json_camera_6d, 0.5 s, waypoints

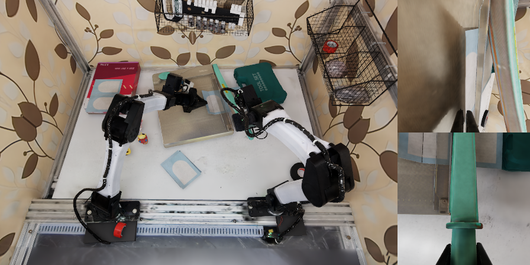R 173 -41 916, -2 5 100, 97 -25 4, 22. L 26 -135 1063, 85 7 52, 47 -52 -71, 1. Camera 919, -2 -50 -87
{"right": {"position": [0.173, -0.041, 0.916], "rotation": [-0.253, -0.966, 0.043, 0.967, -0.252, 0.037], "gripper": 0.022}, "left": {"position": [0.026, -0.135, 1.063], "rotation": [-0.220, -0.849, 0.480, 0.473, -0.523, -0.709], "gripper": 0.001}}

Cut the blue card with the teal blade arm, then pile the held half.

{"right": {"position": [0.176, -0.001, 0.964], "rotation": [-0.235, -0.966, -0.103, 0.971, -0.239, 0.028], "gripper": 0.000}, "left": {"position": [0.025, -0.135, 1.063], "rotation": [-0.220, -0.848, 0.482, 0.467, -0.525, -0.712], "gripper": 0.000}}
